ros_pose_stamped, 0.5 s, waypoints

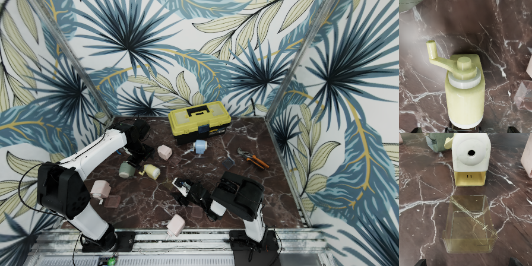R 216 41 26, 46 80 -39, 87 -50 0, 68. L 304 183 127, -5 -11 -99, 86 -50 1, 68. Camera -42 -63 801, 62 -2 -78, -1 -100 1
right_pose: {position: {x: 0.2164, y: 0.0410, z: 0.0265}, orientation: {x: -0.722, y: -0.417, z: -0.479, w: 0.274}}
right_gripper: {position: 0.0683}
left_pose: {position: {x: 0.3041, y: 0.1833, z: 0.1272}, orientation: {x: 0.866, y: 0.497, z: -0.051, w: 0.034}}
left_gripper: {position: 0.0683}

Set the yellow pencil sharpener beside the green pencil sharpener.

right_pose: {position: {x: 0.2170, y: 0.0416, z: 0.0265}, orientation: {x: -0.723, y: -0.418, z: -0.478, w: 0.272}}
right_gripper: {position: 0.0691}
left_pose: {position: {x: 0.3097, y: 0.1770, z: 0.0864}, orientation: {x: 0.862, y: 0.504, z: -0.036, w: 0.049}}
left_gripper: {position: 0.0691}
